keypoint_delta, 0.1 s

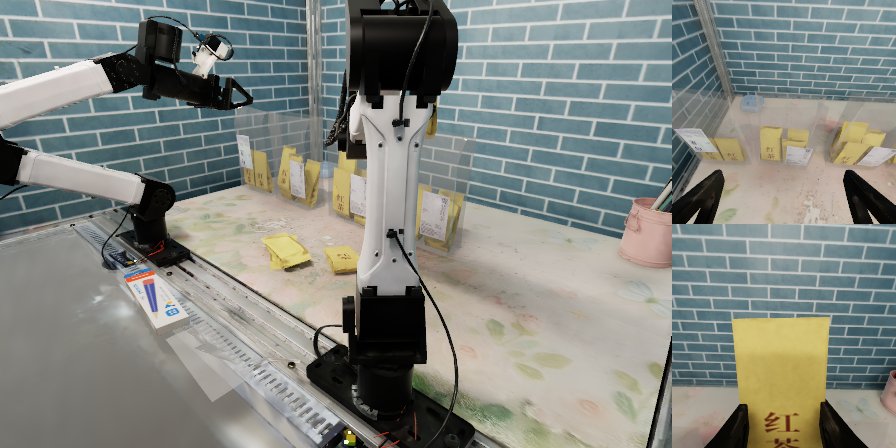R 163 92 807, 68 -9 73, 73 -5 -69, 50. L -226 86 933, 66 27 70, 74 -4 -67, 92. Camera 377, 0 39 92, 100 0 0

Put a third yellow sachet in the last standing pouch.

R496503498510490491494496505 L500500500504500497497500503
